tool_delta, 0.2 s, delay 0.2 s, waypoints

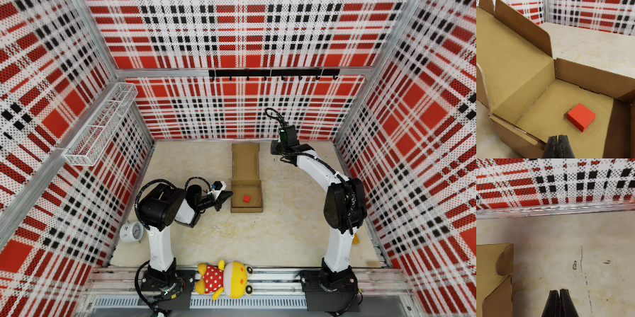R 186 695 647, -10 65 76, 99 13 1, 0. L -46 819 455, 87 20 45, 47 -3 -88, 0. Camera 882, -1 77 63, 100 1 0

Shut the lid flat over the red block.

R465509522541485515500 L471506497500490492500
